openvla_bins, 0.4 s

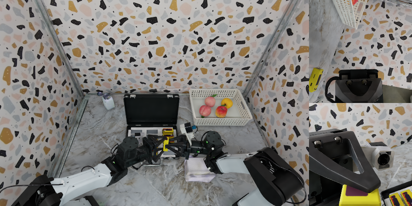R 60 179 748, -99 -10 5, 9 -45 89, 24. L 38 178 751, 82 -23 53, 4 -89 -45, 60. Camera 873, 0 -67 -74

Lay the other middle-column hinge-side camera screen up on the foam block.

128 127 129 128 129 129 41 128 128 127 128 129 128 254
